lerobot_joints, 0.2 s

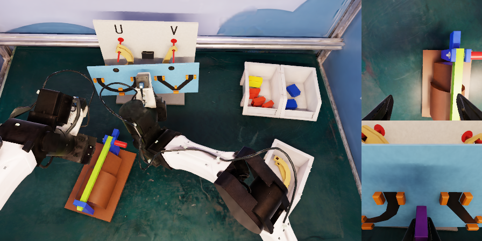R joints 49 129 91 17 46 13, 480 56 147, 96 0 -27, 1 -100 5, 12. L joints -12 82 67 -53 -2 4, 314 238 144, 35 -3 -94, -26 -96 -6, 85. Camera -2 -3 859, 48 -4 -88, -2 -100 3
{"right_j1.pos": 48.7, "right_j2.pos": 128.9, "right_j3.pos": 90.9, "right_j4.pos": 17.0, "right_j5.pos": 46.3, "right_j6.pos": 13.0, "right_grip.pos": 12, "left_j1.pos": -12.1, "left_j2.pos": 82.4, "left_j3.pos": 66.6, "left_j4.pos": -52.9, "left_j5.pos": -1.8, "left_j6.pos": 3.9, "left_grip.pos": 87}

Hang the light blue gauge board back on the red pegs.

{"right_j1.pos": 48.1, "right_j2.pos": 130.8, "right_j3.pos": 92.0, "right_j4.pos": 22.8, "right_j5.pos": 47.3, "right_j6.pos": 12.6, "right_grip.pos": 0, "left_j1.pos": -12.1, "left_j2.pos": 82.4, "left_j3.pos": 66.6, "left_j4.pos": -52.9, "left_j5.pos": -1.8, "left_j6.pos": 3.9, "left_grip.pos": 87}
